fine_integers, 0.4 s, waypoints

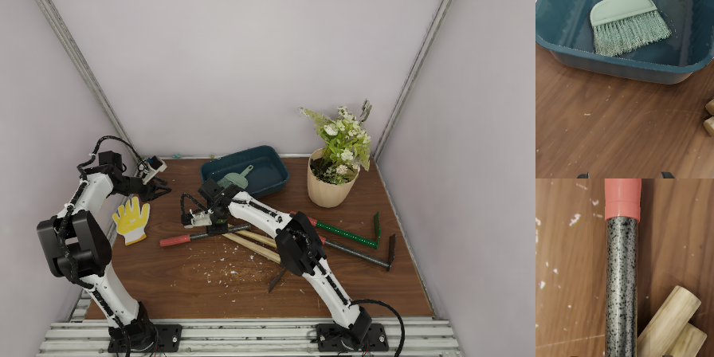R 325 145 76, 6 44 -90, 97 18 15, 40. L 442 306 172, 44 -62 -65, -81 -58 1, 35. Camera -127 -70 883, 65 1 -76, 0 -100 -1
32523,14514,7626,-17913,-22184,-5670,4018,44151,30636,17203,22622,-11596,10381,3534

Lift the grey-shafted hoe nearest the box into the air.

32856,17326,2624,-18194,-21970,-6094,4034,44133,30621,17192,22618,-11594,10376,3606
